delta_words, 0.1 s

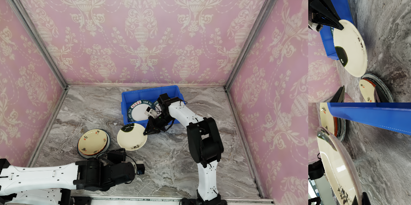R -49 770 415, -72 65 -25, 62 76 17, 5. L -142 712 281, 15 64 75, -13 77 -62, 40. Camera 886, -1 78 62, 100 1 0

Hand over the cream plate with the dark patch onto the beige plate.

R left 1 up 3 tipleft 1 close 5 L right 5 down 23 away 13 tipaway 1 tipright 1 open 1
